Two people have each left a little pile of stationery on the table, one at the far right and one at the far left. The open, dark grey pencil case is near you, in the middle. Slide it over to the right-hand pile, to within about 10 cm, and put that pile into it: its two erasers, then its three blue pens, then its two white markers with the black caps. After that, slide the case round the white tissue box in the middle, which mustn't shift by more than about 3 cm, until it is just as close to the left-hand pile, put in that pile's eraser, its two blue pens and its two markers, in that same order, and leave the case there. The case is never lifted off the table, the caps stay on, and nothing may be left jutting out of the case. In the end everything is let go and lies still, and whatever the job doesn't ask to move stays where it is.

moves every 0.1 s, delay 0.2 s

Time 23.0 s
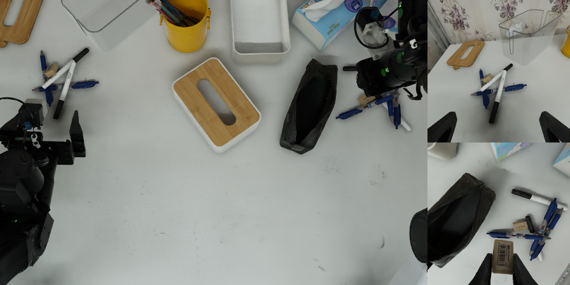C577 R575684324495598518594499534021 L423688307495537593599514500089

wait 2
R497500500500496497490
R494499500501493495490
R490499499501486491490
R485498499502480487490
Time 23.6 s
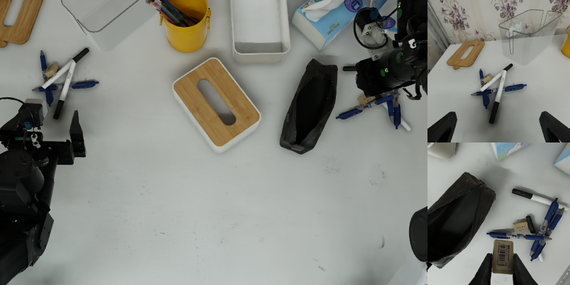C577 R575684324495598518594499535020 L423688307495537593599514500089

R484497499502477484490
R485497499502476483490
R488496499501476482490
R489495500501476481490
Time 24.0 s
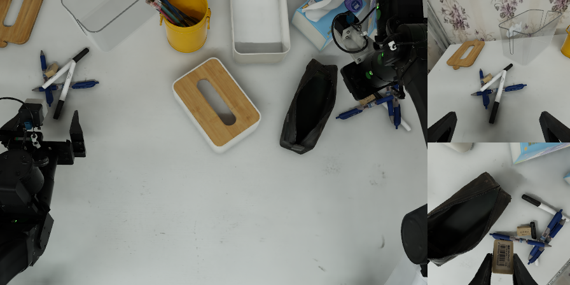C577 R568684323501598518584490553020 L423688307495537593599514500089

R490494500500475481490
R489494500499475481490
R490495500498475481490
R490496499497476480490
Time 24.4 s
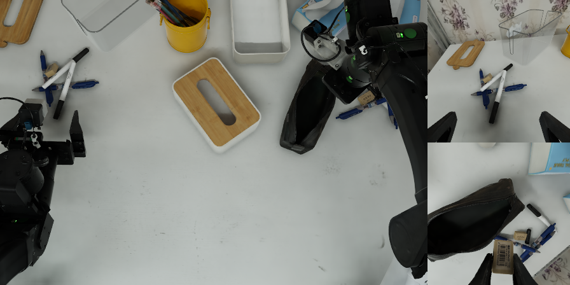C577 R562683324510598519567479572020 L423688307495537593599514500089

R491500498497476480490
R492502497496476480490
R497513497497481483490
R501523498497485486490
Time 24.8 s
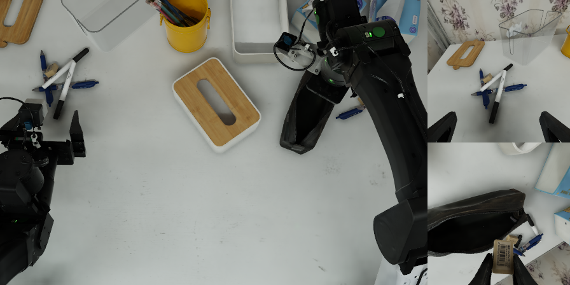C577 R556684324520596521544472586020 L423688307495537593599514500089

R507533498498491490490
R509535500499494493490
R507526503501496495490
R506521505503498496490
